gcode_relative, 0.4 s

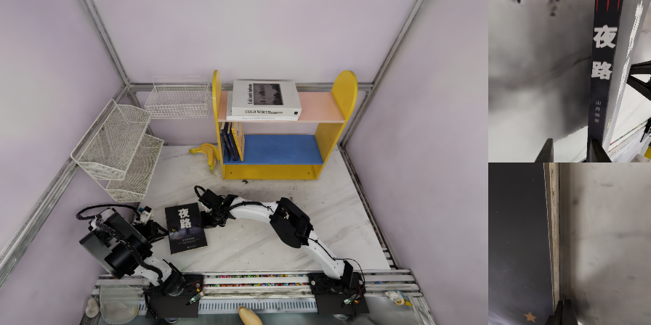R 230 228 13, -5 56 -82, 31 -77 -55, 0. L 175 378 64, 22 -59 -78, 23 -74 63, 24. Camera -117 50 893, 63 -1 -78, -1 -100 0

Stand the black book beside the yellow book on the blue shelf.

T1 G91 G1 X2.0 Y-4.8 Z-3.9 A-1.0 B0.2 C-0.3 S0.0
T2 G91 G1 X9.3 Y-4.9 Z9.9 A-6.3 B-4.0 C0.0 S42.1
